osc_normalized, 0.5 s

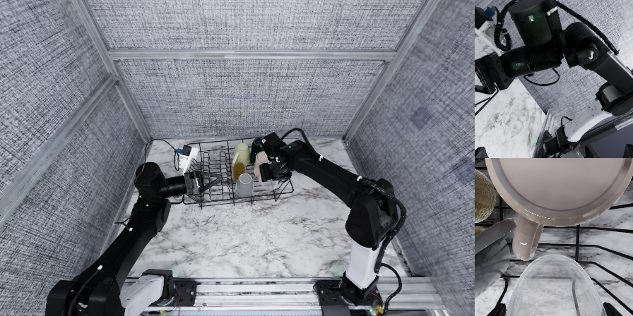R 383 -74 143, 32 7 -94, 16 -99 -2, 65. L 264 126 309, 23 -97 0, -56 -13 82, 95. Camera -61 65 795, 64 0 -77, 0 -100 0

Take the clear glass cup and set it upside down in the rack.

[0.005, 0.000, 0.001, 0.000, -0.001, 0.004, 0.50, 0.000, 0.000, 0.002, 0.000, -0.005, 0.000, -0.99]
